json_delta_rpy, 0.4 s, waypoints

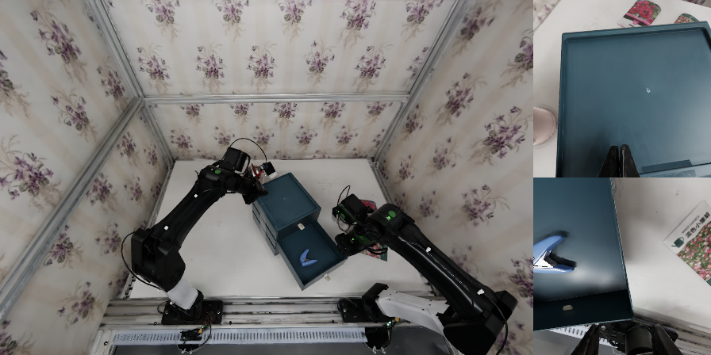R 151 -210 196, 16 4 -99, 33 -94 1, 39. L 337 54 250, 25 -65 -71, -93 -37 1, 0. Camera -133 49 889, 65 0 -76, -1 -100 0

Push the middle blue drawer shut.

{"right": {"position": {"x": -61.8, "y": 22.3, "z": -8.8}, "rotation": {"roll": -4.8, "pitch": -3.9, "yaw": 2.9}, "grip": 0.51}, "left": {"position": {"x": 0.0, "y": -0.1, "z": 0.0}}}
